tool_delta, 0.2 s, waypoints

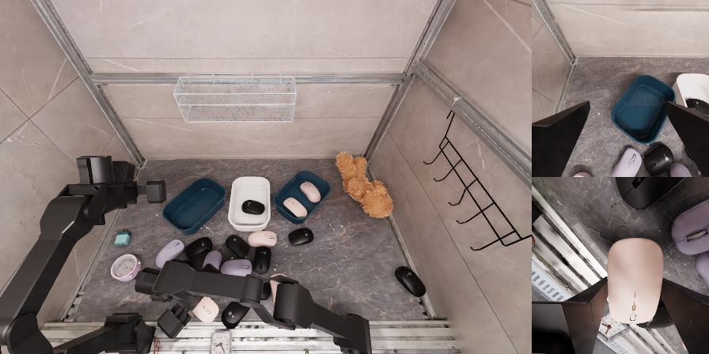R -198 740 132, 1 100 -1, 59 0 81, 51. L -364 520 402, 0 65 76, 100 -1 0, 86. Camera 803, 0 76 65, 100 0 0

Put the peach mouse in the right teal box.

R500500496500500500491 L500500500500500500500
